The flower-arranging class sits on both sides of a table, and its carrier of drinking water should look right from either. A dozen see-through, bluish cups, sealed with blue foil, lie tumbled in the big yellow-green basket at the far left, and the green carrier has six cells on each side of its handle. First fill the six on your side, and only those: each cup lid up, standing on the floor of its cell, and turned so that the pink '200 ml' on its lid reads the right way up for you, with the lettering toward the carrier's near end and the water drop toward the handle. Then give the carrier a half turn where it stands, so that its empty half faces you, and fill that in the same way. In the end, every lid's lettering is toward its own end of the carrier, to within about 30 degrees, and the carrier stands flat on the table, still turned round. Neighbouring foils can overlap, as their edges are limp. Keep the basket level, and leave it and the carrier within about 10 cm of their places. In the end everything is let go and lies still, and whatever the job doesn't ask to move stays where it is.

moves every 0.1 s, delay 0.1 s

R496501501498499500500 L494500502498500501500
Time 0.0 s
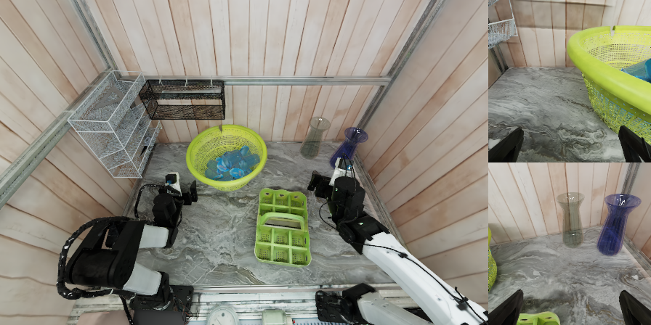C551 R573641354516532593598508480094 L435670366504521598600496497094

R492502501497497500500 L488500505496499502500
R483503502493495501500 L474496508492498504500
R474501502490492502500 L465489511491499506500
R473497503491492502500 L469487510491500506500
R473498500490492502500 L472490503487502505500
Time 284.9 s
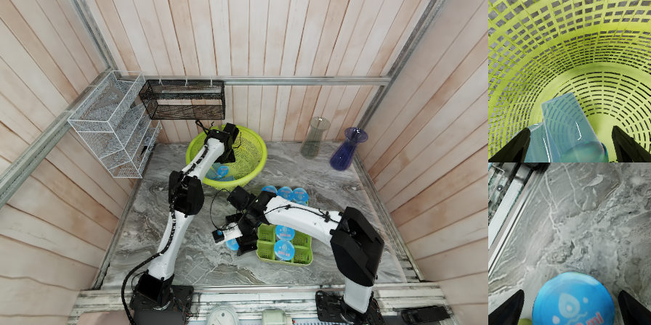C551 R488683308456587477457502590092 L468684404479592534596512526080

L500503499
hold
hold
L501498501
L501497501
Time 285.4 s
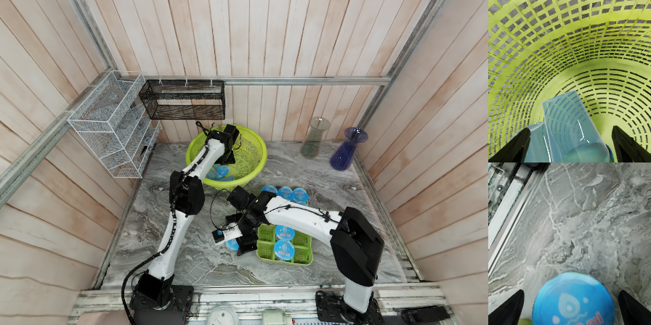C551 R488683308456587477457502590092 L468685403478592532595514527080

L501497501
L501497501
L501497501
L501497501
L501497501
L501497501
L501497500
L501497500
L500497500
L500498500
R500499500500500500460 L500499500
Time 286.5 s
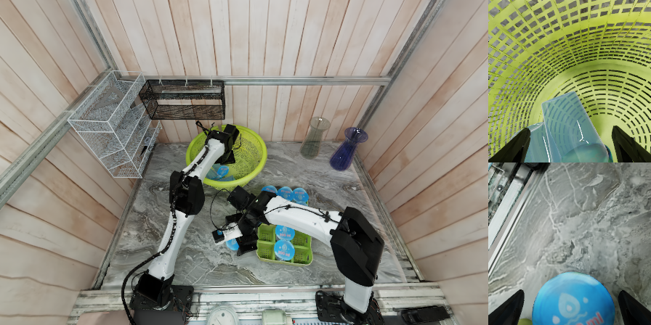C551 R488683308456587477457502590092 L468685404478592532595514527080

R500499500500500500460 L499501501
R499493500500500500460 L498505502
R500487501500500500460 L496509503
R501473501500503499460 L494514505
R502459502501506498460 L492516506
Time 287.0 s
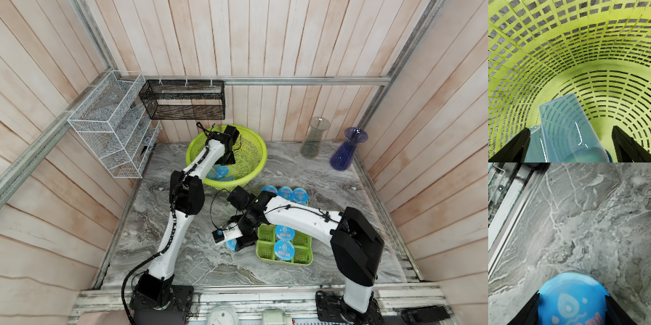C551 R489683308456587476457503590056 L468688404478592532595514527080

R503448503502513498460 L493513508
R508441504502518496490 L494512508
R513443501502523495490 L497508507
R515448500501526494490 L498508504
R519457499501528493490 L498507502
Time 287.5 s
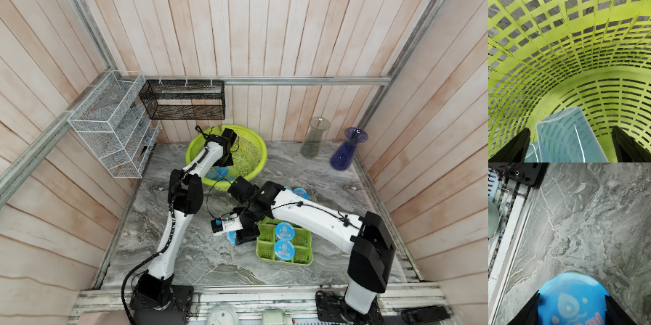C551 R491668309457589484473504596056 L465692406477592533595513528080

R520462500500529492490 L498505501
R521464502501530493490 L498504501
R521465502501530494490 L498503500
R523467502502530495490 L499503500
R523468503502530496490 L499503500
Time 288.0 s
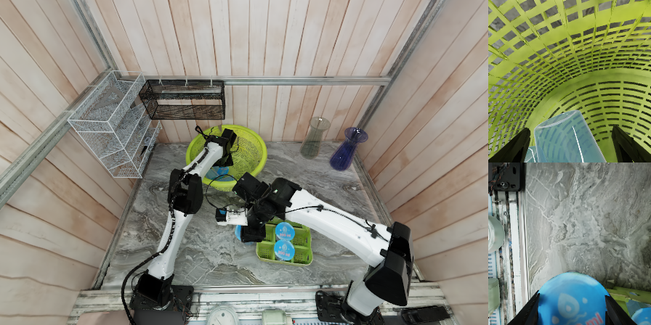C551 R498658309464593496506507600056 L465693406478592533595513528080

R523471503503530496490 L499503500
R523472504503531497490 L500503499
R523474504504531497490 L501503499
R524476505504531497490 L502503499
R525478505504531497490 L501503499
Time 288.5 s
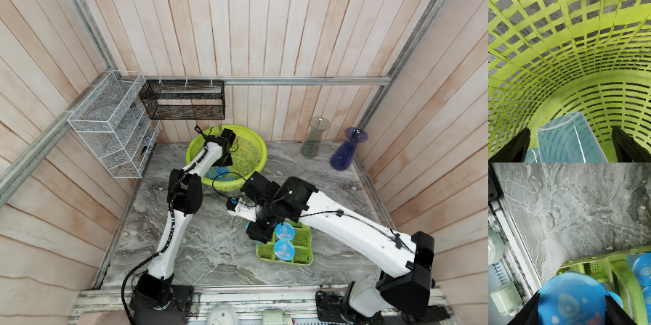C551 R507653309471596507540506592056 L465693407478592533595513527080

R525480506504531498490 L501502499
R525482506505531498490 L501502499
R526484506505531498490 L500502499
R527488506505531497490 L500502499
R528492506505531497490 L500502499
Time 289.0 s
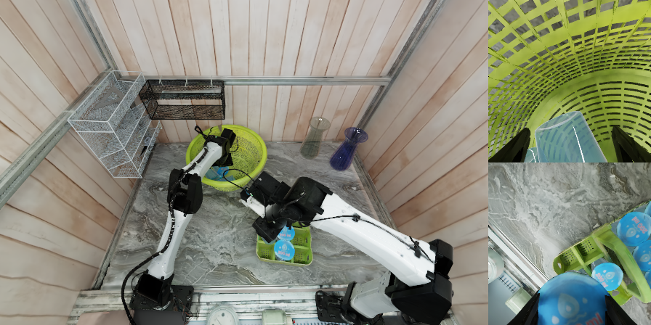C551 R515649310479596516568503573056 L465693406478592533595513527080

R529494507505531497490
R530495507506532497490
R529494508507532497490
R530495508507532497490
R529496509507532497490
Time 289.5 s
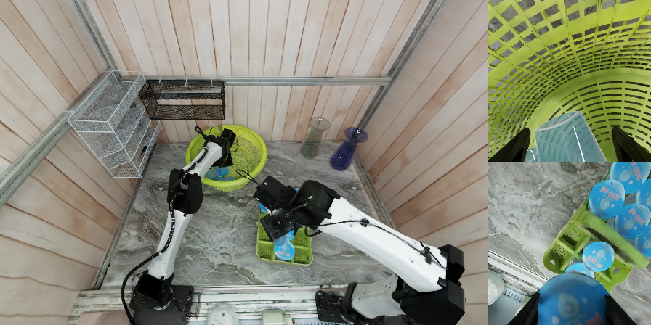C551 R523649310490597522589498546056 L465694406478592533595513527080

R530497509508532497490
R530498509509532497490
R531499509510532498490
R531499509510532498490
R530499510511532498490
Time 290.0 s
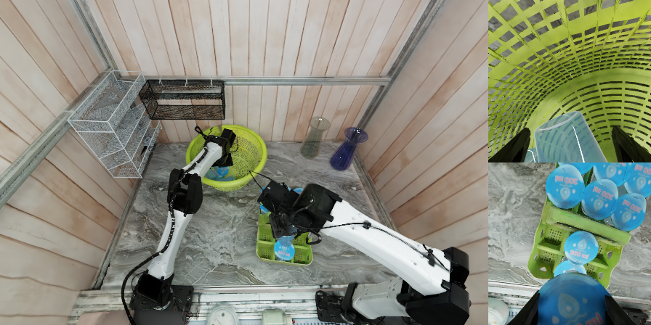C551 R532652311502596527599494513056 L465694406478592533595513527080

R529499510512532497490
R529500510513531497490
R530501510514531497490
R530500510514531497490
R528500510515530498490
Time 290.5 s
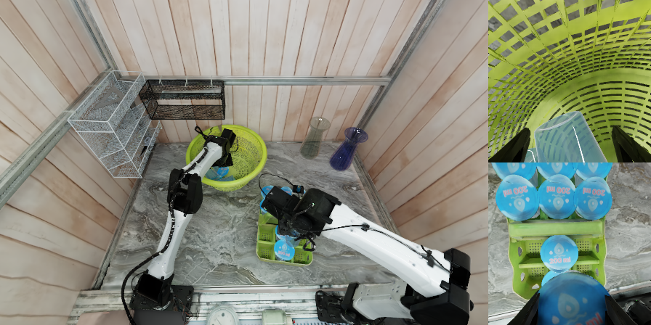C551 R540657311515594529597491478056 L465694406478592533595513527080

R525499510515527498490
R522498510515523498490
R519495510514519498490
R517494510514516498490
R517494510513515498490
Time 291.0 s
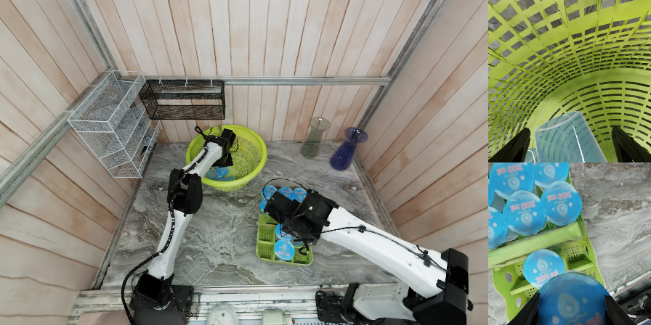C551 R546660312525592531588493452056 L465694406478592533595513527080

R517494509512514497490
R516494509512513497490
R515494508511511497490
R513493508510508497490
R511490508509506497490
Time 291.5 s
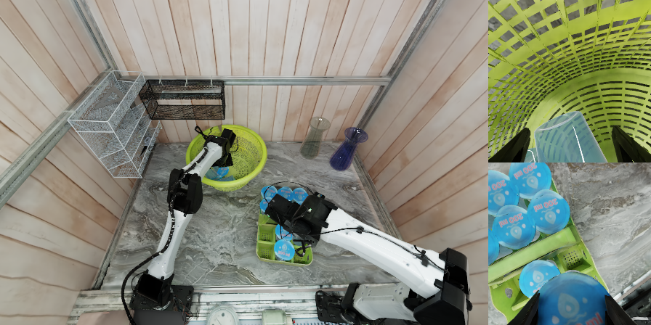C551 R548662312529590533580496441056 L465694406478592533595513527080

R510489508509504497490
R510489508508503497490
R509489508508502496490
R509490508507502496490
R508491506506502496490
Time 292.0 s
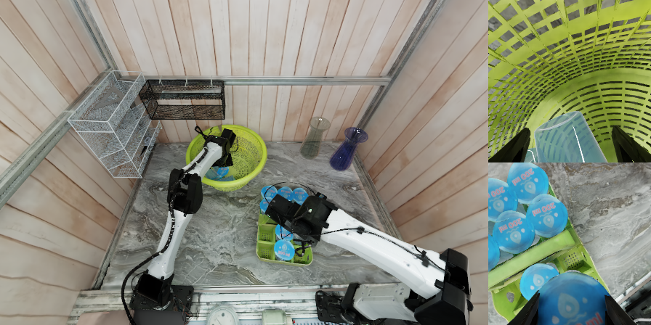C551 R549662313530589535579498438056 L465694406478592533595513527080

R506493505505501497490
R505494503503500498490
R503496501
R501498500
hold
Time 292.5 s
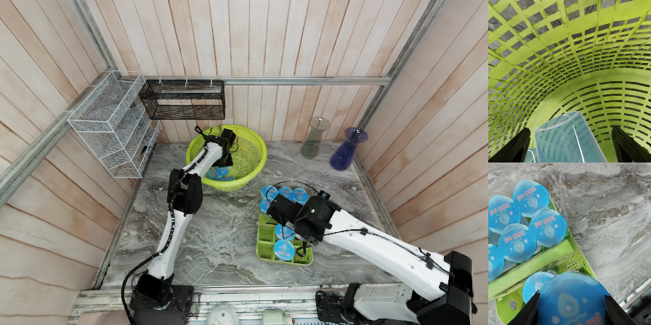C551 R551660315532586539578499437056 L465694406478592533595513527080

hold
hold
hold
R499501500 L500500500500500500460
R499502501 L500500500500500500460
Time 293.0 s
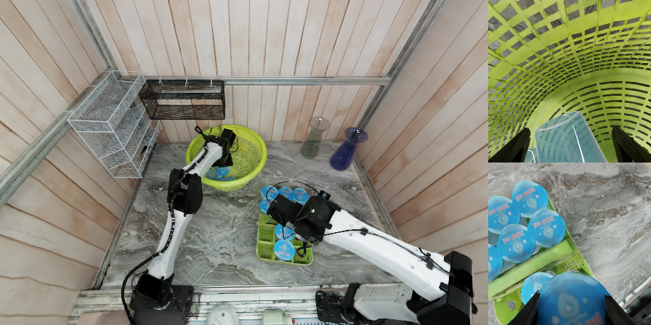C551 R551659314533586539578499437056 L465694407478592533595513527071

R499505502 L500497499499500500460
R499507502 L496495495497501501460
R499512502 L496486493497501501460
R499517502 L496477492498501501460
R500521501 L496464489498500501460
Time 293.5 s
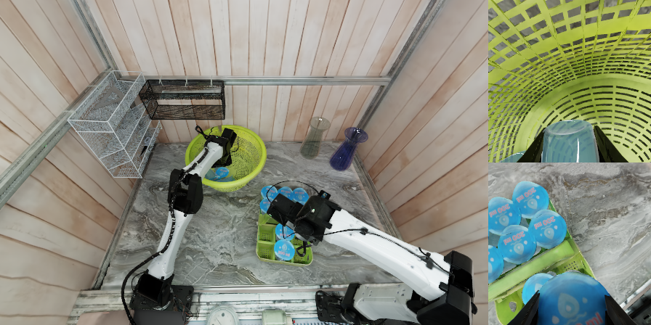C551 R551660315533586539578499437056 L466693407479592534596512527044

R500521502 L496452489500500501460
R500519502 L497446489
R500518503 L497448489
R500517503 L498453491
R501517503 L498454493504500499490
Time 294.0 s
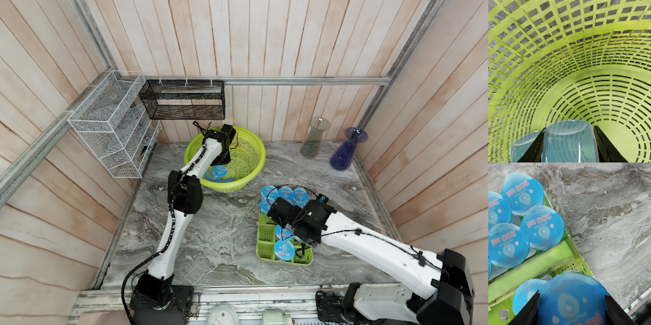C551 R552666315533586539577499437056 L465686403478593530595515526043

R500518502 L498458497505500499490
R499519501 L500461500506500498490
R498523500 L501463503507500498490
R498525500 L502466506508500497490
R498522501 L503467508509500497490
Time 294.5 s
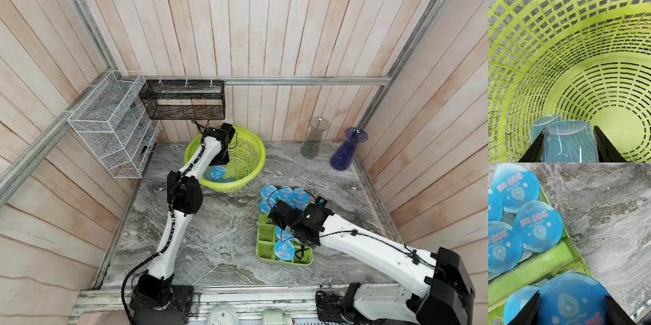C551 R553671316533586539577499437056 L463683400476594525595518526043

R497520501 L503468508509500497490
R496519502 L504469508509500497490
R498519500 L503474508508500497490
R498519500 L502484506505500498490
R499517500 L501497504
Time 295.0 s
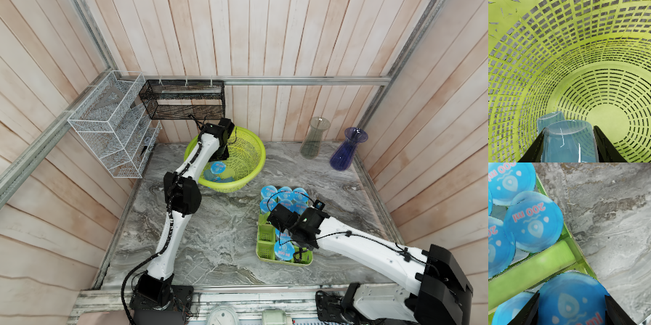C551 R552676316533586539577500437056 L464674401478592532595513527043

R499517499 L500506501
R499517499 L499512499
R500515499 L499514498497500502490
R500512499 L499513498497500502490
R500509499 L499513498497500502490
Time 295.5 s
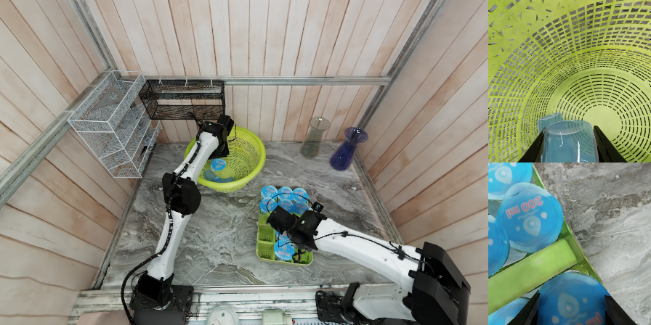C551 R552679316532586539577500437056 L464672402479592534596511527043

R500509498 L499509499
R500509498 L499509500
R501509498 L500508500
R500507498 L500506500
R499505499
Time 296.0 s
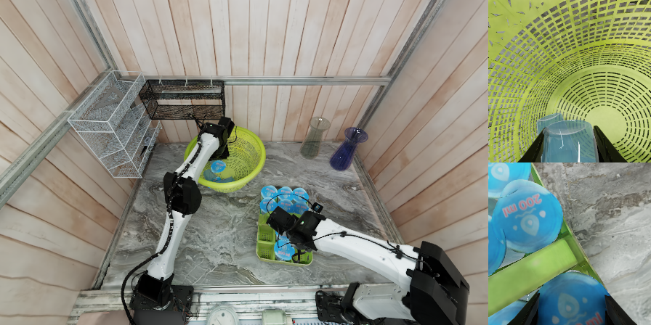C551 R553681316533586539578499437056 L464675402478592532595513527043

R499504499 L501494500
R499504499 L501492500
R498503498 L501493500
R498503498 L501493500
R498502498 L501493500
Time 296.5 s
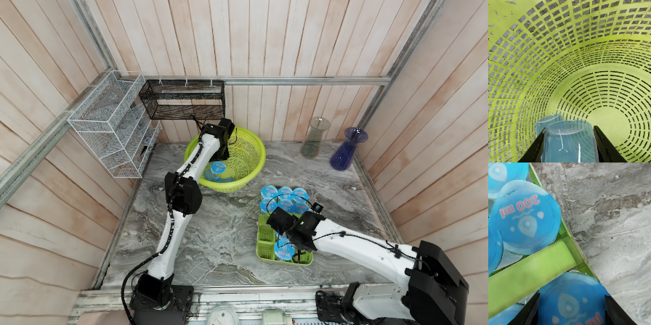C551 R553681316534585540578499437056 L464676402477592531595514527043

R499502498 L501493500
R499502498 L501493500
R499502498 L500494500
R498502498 L500494500
R498502498 L500494501
R499501498 L500496501
R499501499 L500498501
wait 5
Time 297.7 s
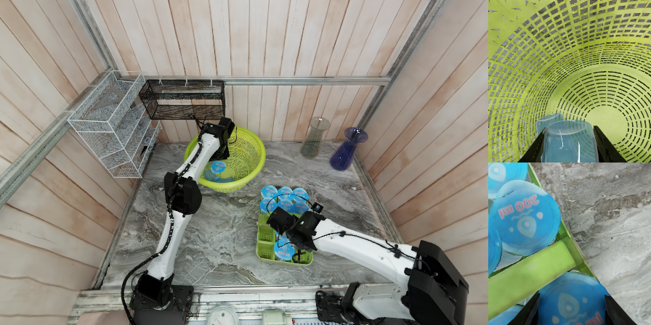C551 R553681316534586539578499437056 L464675402478592532595514527043

hold
hold
hold
hold
R499501499499501500514
R499501499499501500512
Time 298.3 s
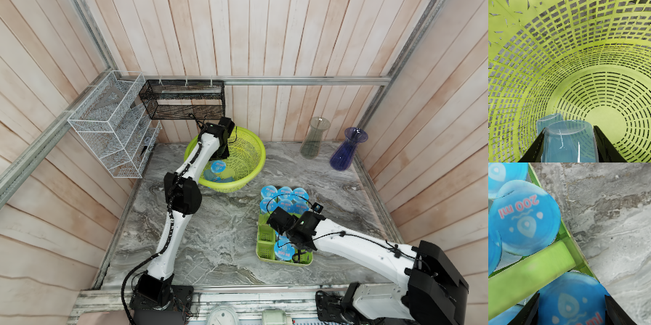C551 R553681316534586539578499437056 L464674402478592533595513527043

R499501499499500500511
R496501501
R496501501
R496501501
R495496501
R495490500
R494477499
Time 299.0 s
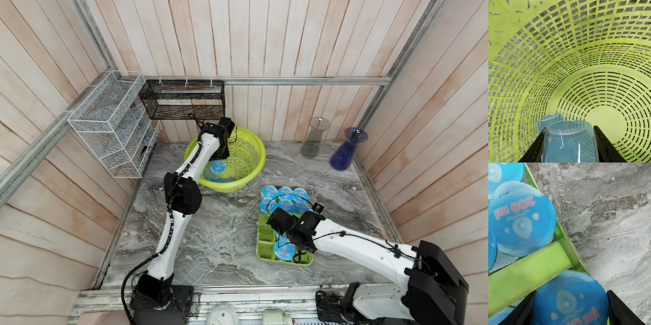C551 R554681316535585539577497437067 L464674402478592533595513527043

R494465498500499501500
R495459499501494497500
R499457499502490493500
R502463499501485489500 L502497496500498498490
R502468500501481487500 L505492492500497496490
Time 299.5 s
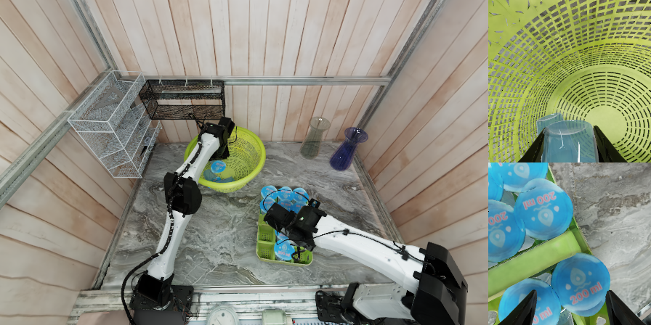C551 R549674314531588537582495443067 L464674402478592533595513527043

R502472503501480486500 L509481483500494491490
R502473506503480486500 L514470475500492487490
R503474508504483487500 L517466474500493486490
R503475509505484487500 L518462473500493484490
R502476509505485487500 L515467470498492483490
